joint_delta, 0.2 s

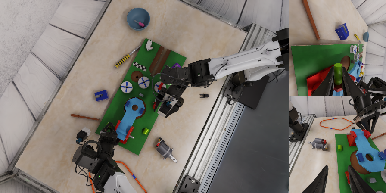R joints 34 94 53 -5 -41 -33, 271 12 126, 7 84 -55, 100 -9 -2, 48. L joints -4 111 73 -22 40 -23, 436 167 87, 33 -67 -67, -1 -71 71, 15. Camera 318 72 845, 6 -12 -99, -89 -46 0

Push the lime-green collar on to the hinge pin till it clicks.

R549566540516582524499 L500500500500500500485
